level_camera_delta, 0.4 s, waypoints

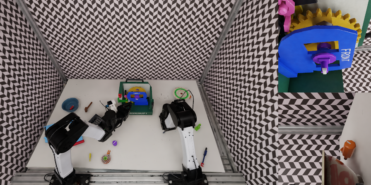R 303 809 574, 79 1 62, 0 100 -2, 55. L -57 728 502, 55 7 83, 14 -99 -1, 19. Camera 870, 0 77 64, 100 0 0

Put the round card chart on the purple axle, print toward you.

R497495507503498501501 L500500500500500500499
